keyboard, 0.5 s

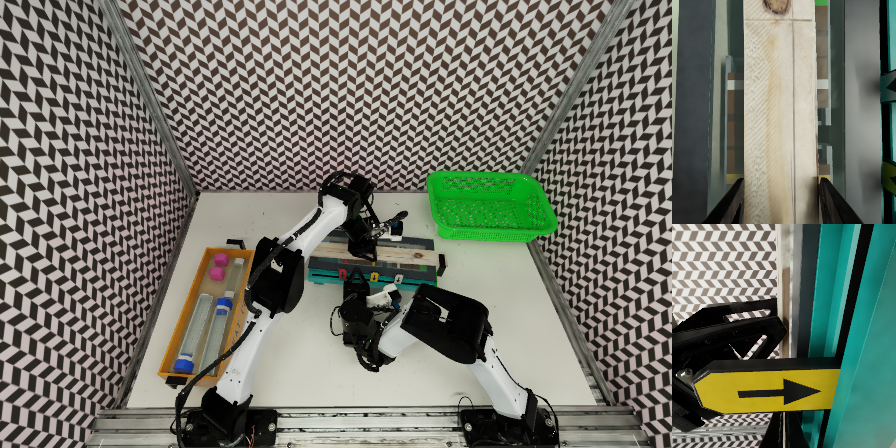R 61 792 483, 7 6 100, 0 100 -6, 0. L 109 782 545, 48 88 -4, -10 1 -99, 47. Camera 883, 0 77 63, 100 -1 0

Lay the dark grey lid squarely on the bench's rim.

L> d1 r1 w4 e1 x12
